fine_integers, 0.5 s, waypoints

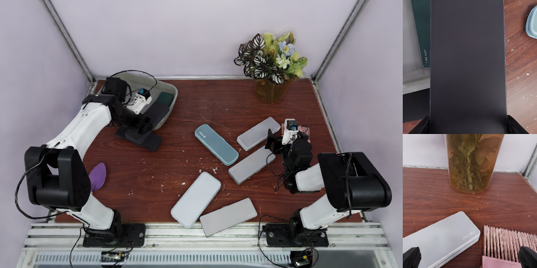R 362 -306 99, 96 -5 -26, -3 -100 7, 94. L 370 236 144, 35 -26 -90, -51 -86 6, 68. Camera -111 10 846, 53 0 -85, 0 -100 0
36161,-30618,9870,24411,183,18592,9408,36985,23577,14417,28094,-7468,6145,6767

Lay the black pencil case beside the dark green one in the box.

36161,-30617,9876,24409,183,18595,9406,53003,29359,12008,28264,-4928,6712,5001
